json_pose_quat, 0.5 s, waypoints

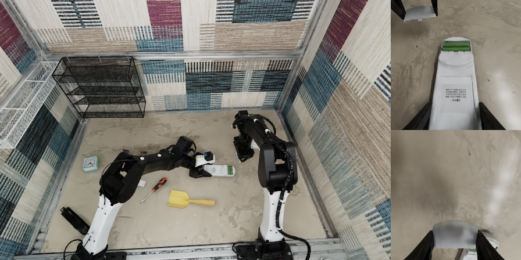R 401 -286 53, 0 -3 -100, -99 -11 0, 49. L 354 -130 16, -7 -82 -56, -100 9 -2, 54. Camera -113 -54 891, 63 -2 -78, -5 -100 -1
{"right": {"position": [0.401, -0.286, 0.053], "rotation": [0.011, 0.743, -0.669, 0.012], "gripper": 0.049}, "left": {"position": [0.354, -0.130, 0.016], "rotation": [0.340, 0.593, -0.656, 0.320], "gripper": 0.054}}

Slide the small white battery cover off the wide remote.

{"right": {"position": [0.421, -0.291, 0.027], "rotation": [0.005, 0.778, -0.628, 0.006], "gripper": 0.044}, "left": {"position": [0.354, -0.129, 0.014], "rotation": [0.338, 0.601, -0.654, 0.312], "gripper": 0.014}}
